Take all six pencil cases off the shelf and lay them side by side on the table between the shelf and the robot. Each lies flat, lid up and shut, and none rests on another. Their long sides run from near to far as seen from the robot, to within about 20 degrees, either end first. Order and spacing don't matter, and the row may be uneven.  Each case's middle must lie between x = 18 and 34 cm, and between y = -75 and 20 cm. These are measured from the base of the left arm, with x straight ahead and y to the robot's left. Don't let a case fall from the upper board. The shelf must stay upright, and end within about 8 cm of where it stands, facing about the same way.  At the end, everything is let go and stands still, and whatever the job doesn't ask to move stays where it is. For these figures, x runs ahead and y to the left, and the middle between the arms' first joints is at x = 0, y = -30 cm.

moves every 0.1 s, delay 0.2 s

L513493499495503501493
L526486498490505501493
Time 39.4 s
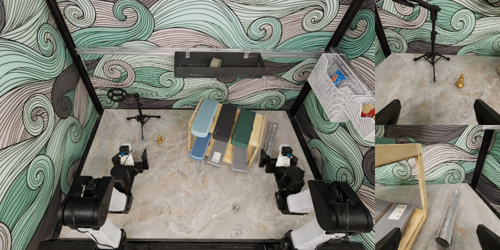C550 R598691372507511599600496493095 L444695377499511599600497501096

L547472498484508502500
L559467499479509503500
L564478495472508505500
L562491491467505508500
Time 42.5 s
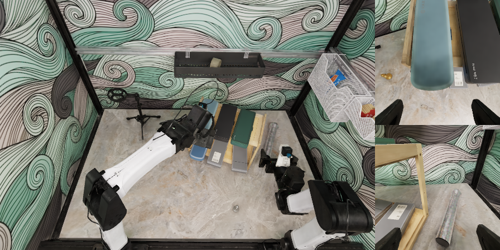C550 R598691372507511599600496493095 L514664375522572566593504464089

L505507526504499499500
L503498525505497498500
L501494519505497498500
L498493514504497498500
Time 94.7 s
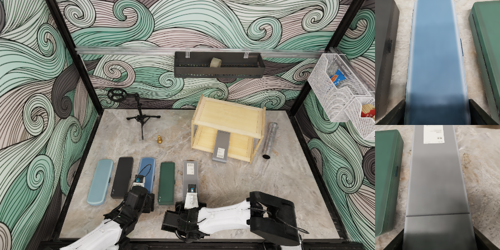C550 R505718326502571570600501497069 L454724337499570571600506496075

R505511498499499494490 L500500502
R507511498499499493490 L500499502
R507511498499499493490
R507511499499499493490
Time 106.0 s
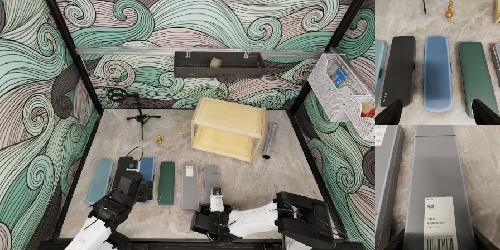C550 R530722324503571570600497499069 L454697338498570572600504499091

R502502499
R502502499
R501502499
R501502499
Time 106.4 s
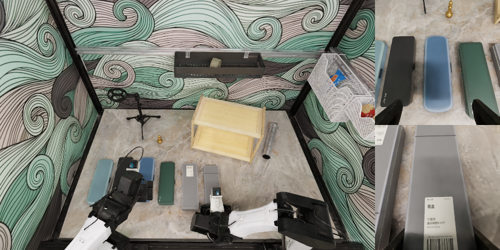C550 R530722324502571570600497500069 L454697338498570572600504499091

R501502499
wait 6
R500500499499500500517
R500499499499500500517
R500496499499500500516
R501493500
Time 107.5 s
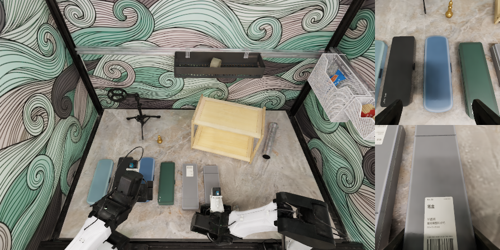C550 R530722324502571570600497500077 L454697338498570572600504499091

R501482500
R500472500
R500455501
R496440503503501502500
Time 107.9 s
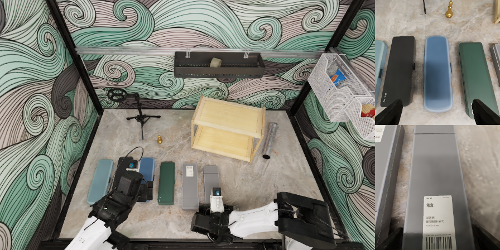C550 R531722323503572569600496500085 L454697338498570572600504499091

R496435504504501503500
R499438504504501501500
R504450504503501499500
R505458503503501499500
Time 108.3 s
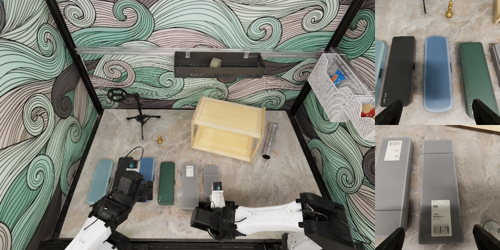C550 R529708323501573568600498501085 L454697338498570572600504499091

R505470504504501500500
R503477504504502501500
R501481505504502502500
R498481505504501503500
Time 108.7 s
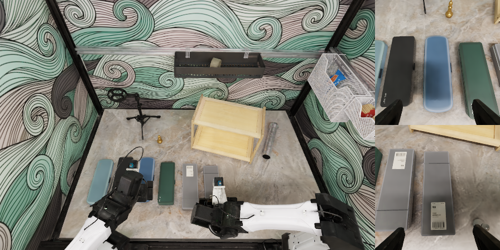C550 R530701323503574567600495501085 L454697338498570572600504499091

R496482506505501504500
R496482506505501505500
R496483506505501505500
R498487505504501503500
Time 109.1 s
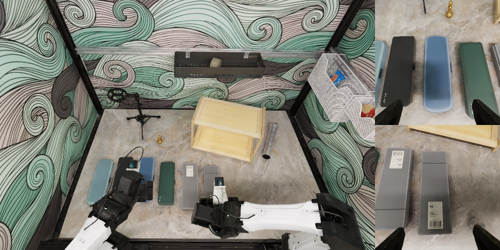C550 R531700323504574567600494501085 L454697338498570572600504499091

R499492504503501501500
R501497503
R502500502
hold
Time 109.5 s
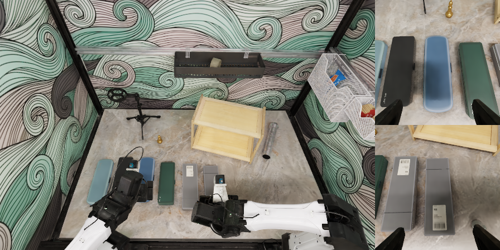C550 R530696324501572569600498500085 L454697338498570572600504499091

hold
hold
hold
hold
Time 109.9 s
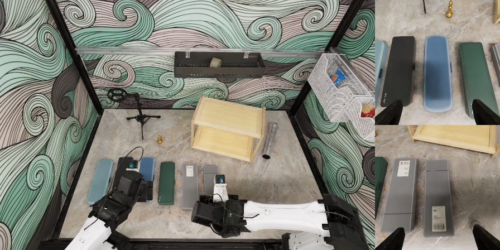C550 R530696324502571570600497500085 L454697338498570572600504499091

hold
hold
hold
hold
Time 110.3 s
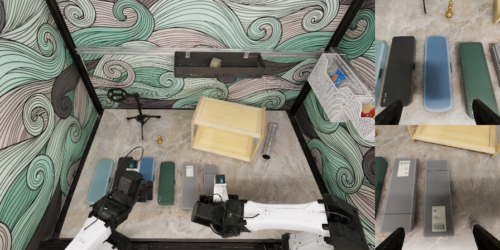C550 R530696324502571570600497500085 L454697338498570572600504499091

hold
hold
hold
hold
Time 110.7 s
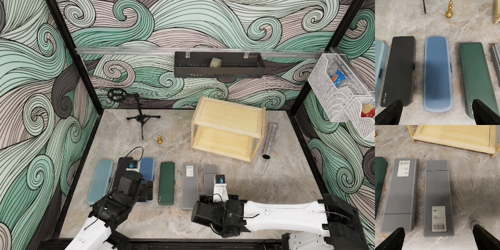C550 R530696324502571570600497500085 L454697338498570572600504499091

hold
hold
hold
hold
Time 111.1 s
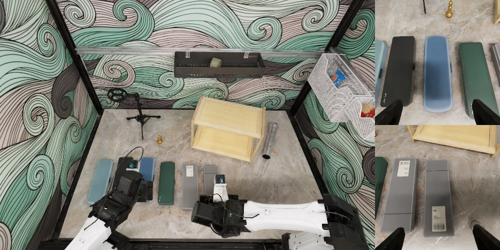C550 R530696324502571570600497500085 L454697338498570572600504499091

done
